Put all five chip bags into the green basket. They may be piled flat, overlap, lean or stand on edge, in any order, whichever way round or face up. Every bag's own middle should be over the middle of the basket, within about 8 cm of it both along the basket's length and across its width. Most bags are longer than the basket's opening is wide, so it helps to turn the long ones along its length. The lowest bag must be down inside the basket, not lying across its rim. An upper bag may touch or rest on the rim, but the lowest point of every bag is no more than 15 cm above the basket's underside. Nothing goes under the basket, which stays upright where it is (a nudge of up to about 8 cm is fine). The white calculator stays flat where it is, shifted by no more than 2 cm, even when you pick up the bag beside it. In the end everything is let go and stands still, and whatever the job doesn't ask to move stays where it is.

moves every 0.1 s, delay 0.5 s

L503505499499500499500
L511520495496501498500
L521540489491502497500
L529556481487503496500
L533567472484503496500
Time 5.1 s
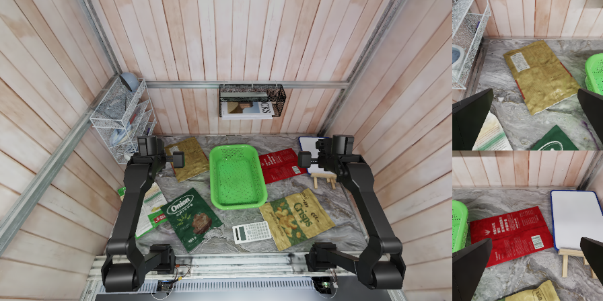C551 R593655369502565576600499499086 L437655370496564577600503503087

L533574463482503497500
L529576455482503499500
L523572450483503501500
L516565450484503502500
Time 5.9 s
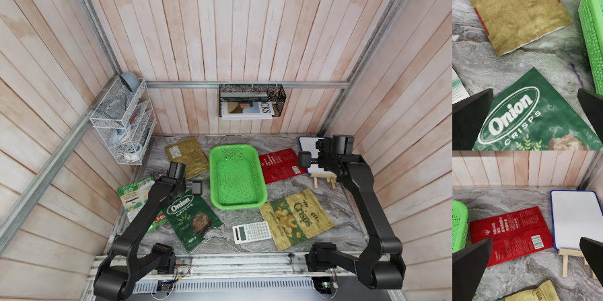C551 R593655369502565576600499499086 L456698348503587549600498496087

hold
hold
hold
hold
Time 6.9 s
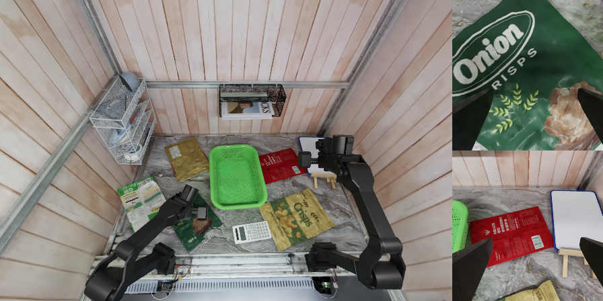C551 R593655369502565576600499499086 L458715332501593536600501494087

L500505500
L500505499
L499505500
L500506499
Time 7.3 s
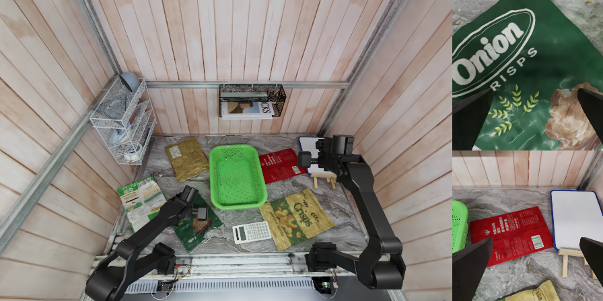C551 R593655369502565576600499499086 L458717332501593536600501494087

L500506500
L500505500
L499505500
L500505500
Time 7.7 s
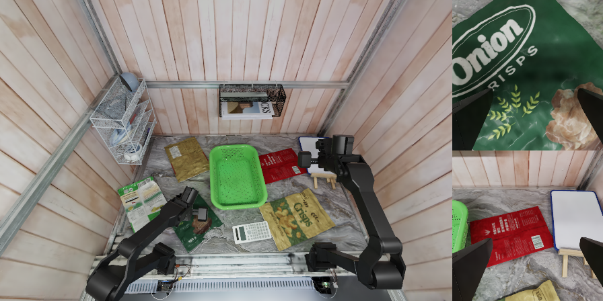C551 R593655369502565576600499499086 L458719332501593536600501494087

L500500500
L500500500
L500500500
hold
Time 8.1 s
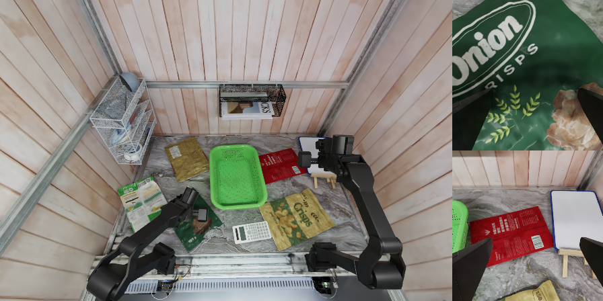C551 R593655369502565576600499499086 L458721332501593536600501494087

hold
L500501500500500500460
L500501500500500500460
L500501499500500500460
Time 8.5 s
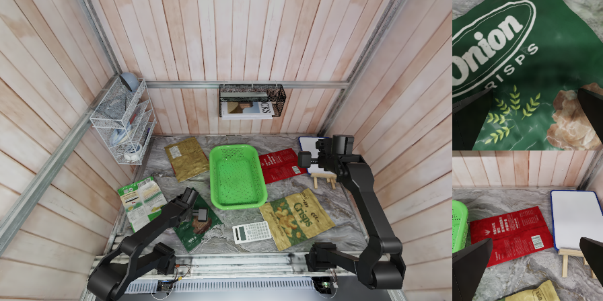C551 R593655369502565576600499499086 L458721332501593536600502494087

L499501499500500500460
L500501499500500500471
L499501498499500500485
L499502498
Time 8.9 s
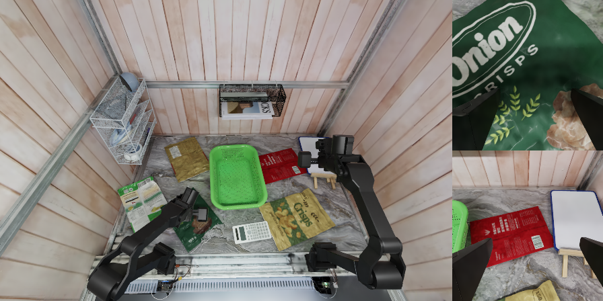C551 R593655369502565576600499499086 L458720333501593537600501494051

L500502499
L500501499
L499501498
L499501498
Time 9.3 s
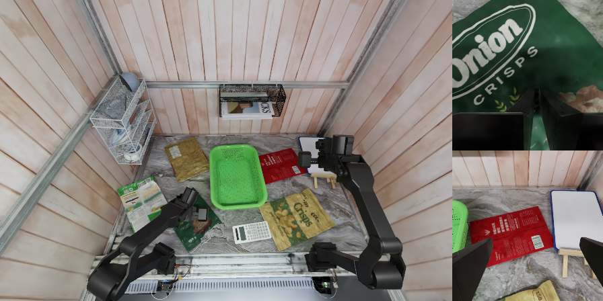C551 R593655369502565576600499499086 L458720333501593538600501494004

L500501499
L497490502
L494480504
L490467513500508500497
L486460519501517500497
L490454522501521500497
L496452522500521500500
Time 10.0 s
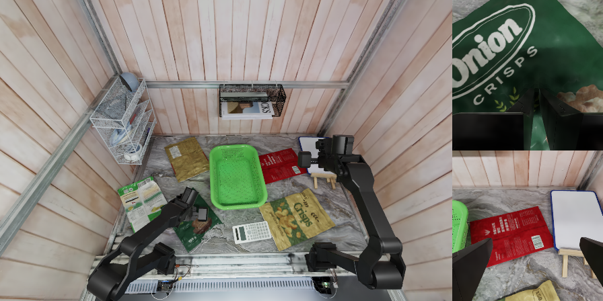C551 R593655369502565576600499499086 L458719333501593537600501495004

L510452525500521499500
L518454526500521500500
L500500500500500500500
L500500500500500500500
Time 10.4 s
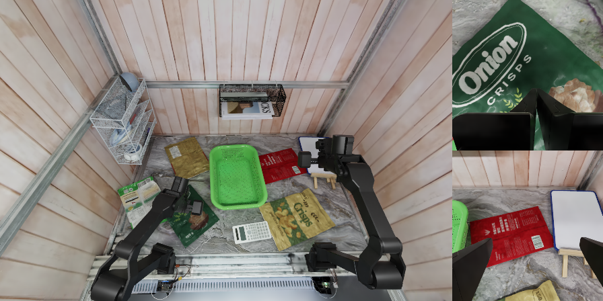C551 R593655369502565576600499499086 L453705339508593536597501476000

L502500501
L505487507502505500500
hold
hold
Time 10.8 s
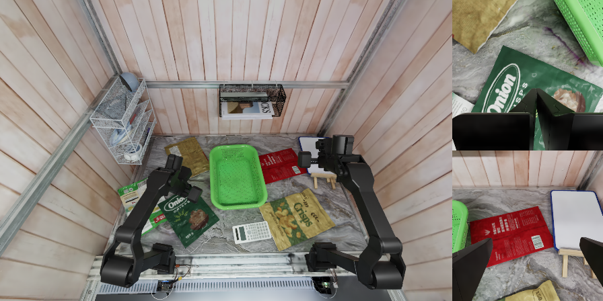C551 R593655369502565576600499499086 L457690347517592534590500456000

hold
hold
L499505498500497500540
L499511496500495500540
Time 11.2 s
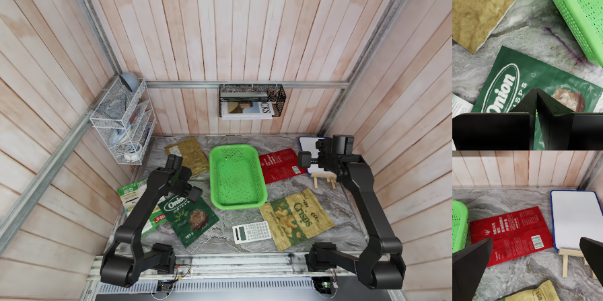C551 R593655369502565576600499499086 L457691347516593532590500455000

L499514494500494500540
L498513494500494500540
L498513494500494500538
L498512495500494500527
L498513495500494500506
L498513495500494500500
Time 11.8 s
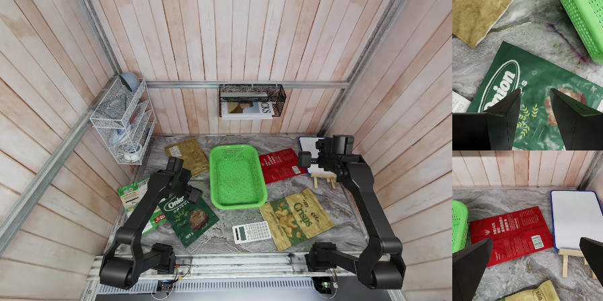C551 R593655369502565576600499499086 L456694346514593533592500460048

L498513494500494500500
L499512494500495500500
L499512495500495500500
L499511496500496500500
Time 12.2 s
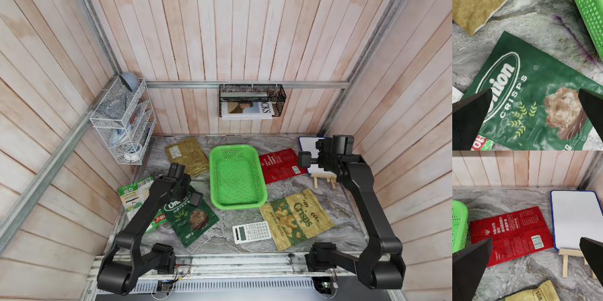C551 R593655369502565576600499499086 L456699343511593534595500468086

L498508497500496500500
L498507497500496500500
L499507496500497500500
L500507497500497500500
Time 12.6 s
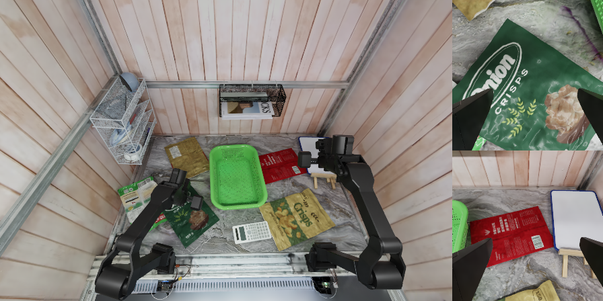C551 R593655369502565576600499499086 L455705341508593535597500476086

L499506497
L499505498500497500500
L499506498
L500505499500498500500
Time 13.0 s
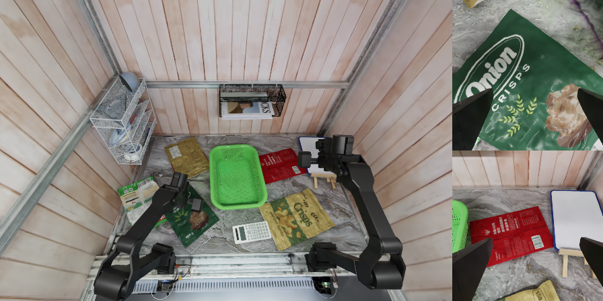C551 R593655369502565576600499499086 L454708340507593535598500480086

L499505498
L499504498500498501500
L499504498
L500504498500498500500
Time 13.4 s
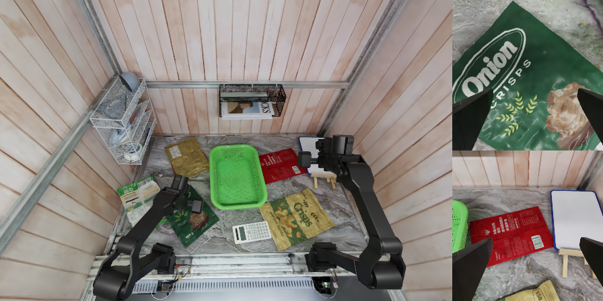C551 R593655369502565576600499499086 L454710339506593535599500483086

L500504498
L499504498500498500500
L499504498
L500504498500498500500
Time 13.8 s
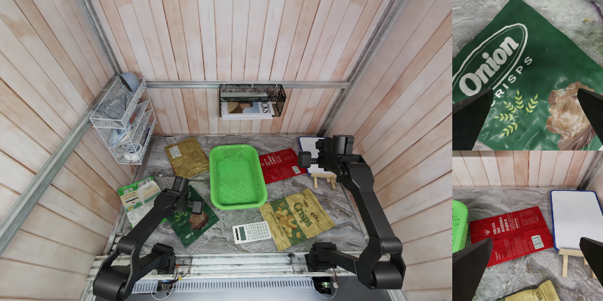C551 R593655369502565576600499499086 L454712338504593535599501486086

L500504499500498500500
L499502499
hold
hold
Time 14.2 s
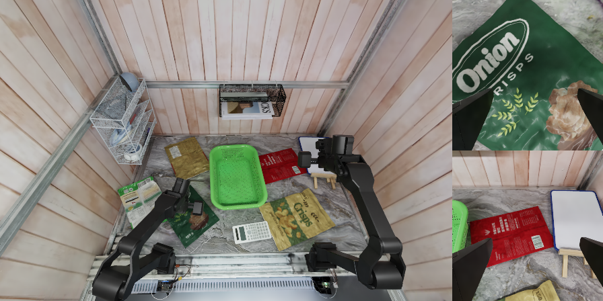C551 R593655369502565576600499499086 L454713337503594535599501488086

hold
hold
L500502500
L501504500
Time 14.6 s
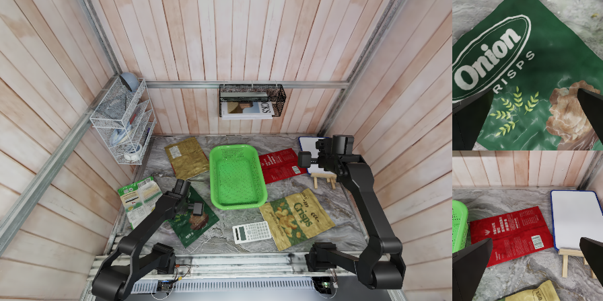C551 R593655369502565576600499499086 L454714337503594535599501490086

L500505500
L500505500
L500505500
L500505500
L500505500
L500505500
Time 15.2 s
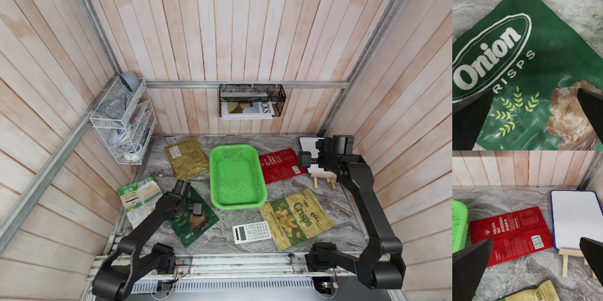C551 R593655369502565576600499499086 L454715337503593535599501490086

L500505500
L500505500
L500504500
L500505500
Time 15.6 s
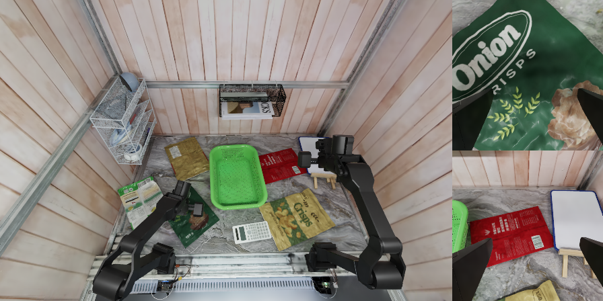C551 R593655369502565576600499499086 L454717337502593535599501490086

L500505500
L500505499
L500500500
L500500500
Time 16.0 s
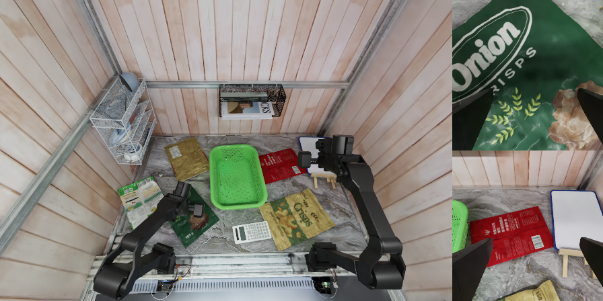C551 R593655369502565576600499499086 L454719337502593535599501490086

hold
hold
hold
hold
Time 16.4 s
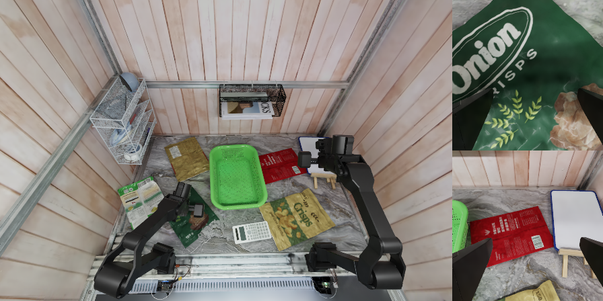C551 R593655369502565576600499499086 L453720338502593536599502490086

L500501500501500500460
L500503499501500500460
L500502500500500500460
L500502499499500500460
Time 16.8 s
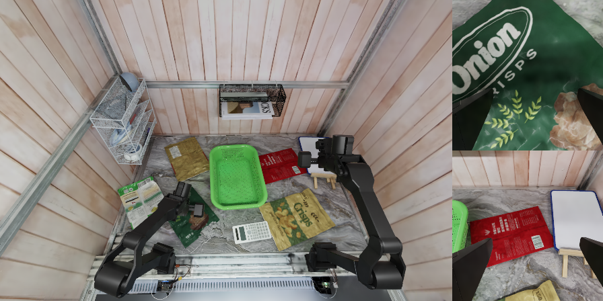C551 R593655369502565576600499499086 L453720338502593536599502490086

L500501499499500500472
L500501499499500500486
hold
hold
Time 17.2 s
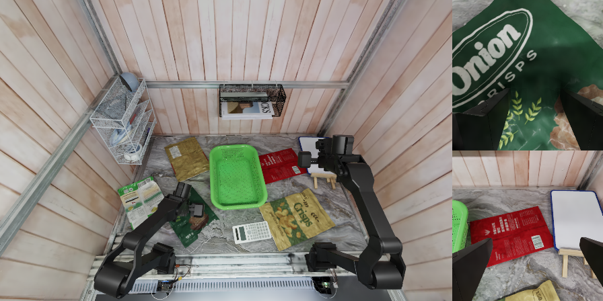C551 R593655369502565576600499499086 L454720338502593537599502490029

hold
hold
L496489501
L492477503
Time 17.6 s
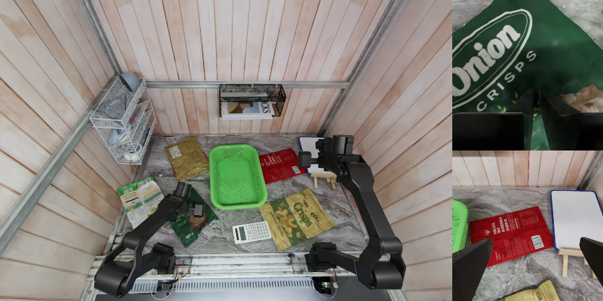C551 R593655369502565576600499499086 L454720338502593537599502490004

L493464507500507500497
L496458510501514500497
L502453514501519500497
L508451517501519500497
L516450522501520500497
L522451526500520500497
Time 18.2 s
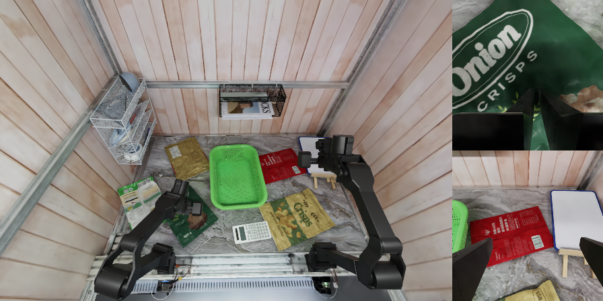C551 R593655369502565576600499499086 L451713339503594535599501488004

L528454529500521500497
L530457530500521500497
L532460531500520500497
L532460532501520500497
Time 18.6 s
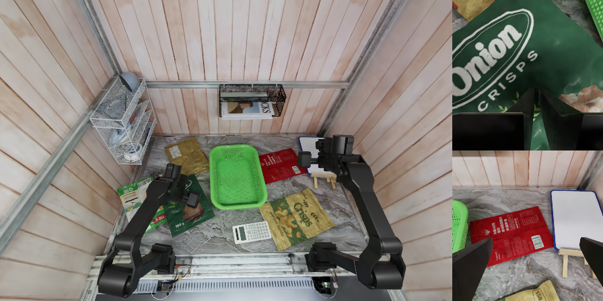C551 R593655369502565576600499499086 L454694346513593533593501462004

L520476519500512500497
L506492506500504500497
hold
hold
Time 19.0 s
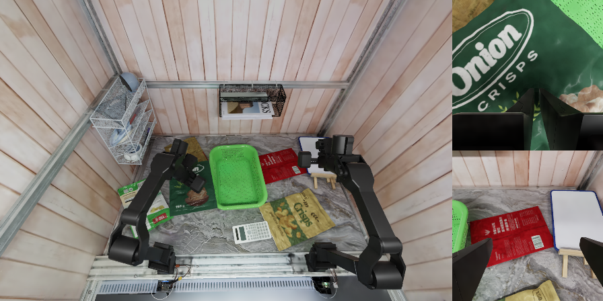C551 R593655369502565576600499499086 L468675360523594527576500435004

hold
hold
hold
L505501505
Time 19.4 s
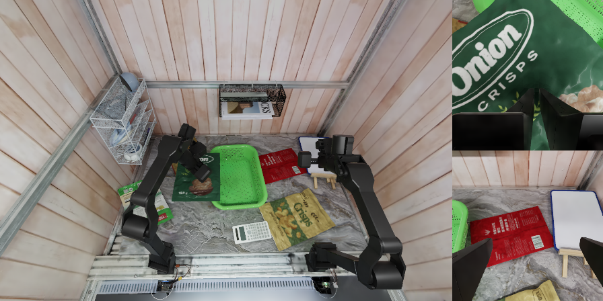C551 R593655369502565576600499499086 L471671363525594524571500429004

L518505515
L537511527500498500497
L554519534499496500497
L566526534500496500497
L572531529500496500497
L570532521500497500497
L559528513501497500497
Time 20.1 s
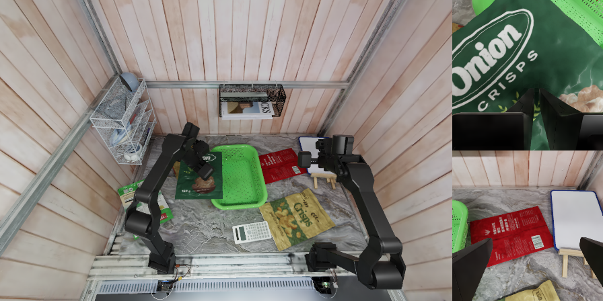C551 R593655369502565576600499499086 L478673368525594525571500430004

L538519506
L515508502
L502501501
hold
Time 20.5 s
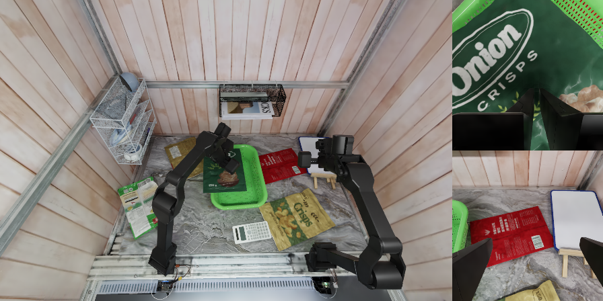C551 R593655369502565576600499499086 L506685380523594526575500434004

hold
hold
hold
L501508501
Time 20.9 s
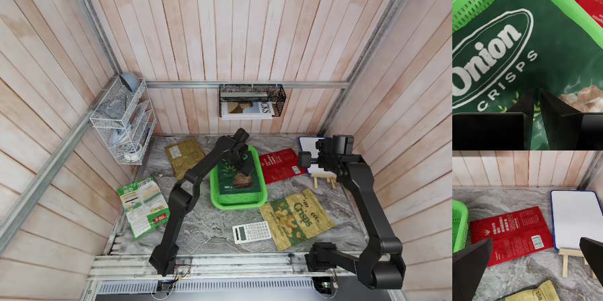C551 R593655369502565576600499499086 L516691381522594527576501435004

L503527503
L503548504
L501560503
L498557498
L498539497
L499516499
